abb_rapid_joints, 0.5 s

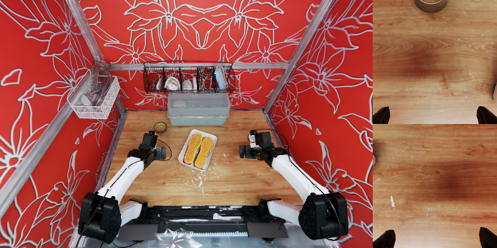R joints 7 68 44 -33 3 4, 301 -282 121, 56 2 -83, 1 -100 -1, 94. L joints -14 68 44 -32 -8 -11, 301 258 123, 57 1 -82, 0 -100 -1, 95. Camera -133 76 886, 64 0 -77, -1 -100 0
T_ROB_R: MoveAbsJ [7.0,67.8,44.3,-32.8,3.4,4.0], vmax, fine, tool0;
T_ROB_R: g_MoveTo 93.9;
T_ROB_L: MoveAbsJ [-13.6,67.8,44.3,-31.9,-8.0,-10.8], vmax, fine, tool0;
T_ROB_L: g_MoveTo 94.7;

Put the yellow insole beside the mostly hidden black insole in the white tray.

T_ROB_R: g_MoveTo 94.7;
T_ROB_L: MoveAbsJ [-13.8,67.5,44.5,-32.3,-7.7,-11.1], vmax, fine, tool0;
T_ROB_L: g_MoveTo 94.8;
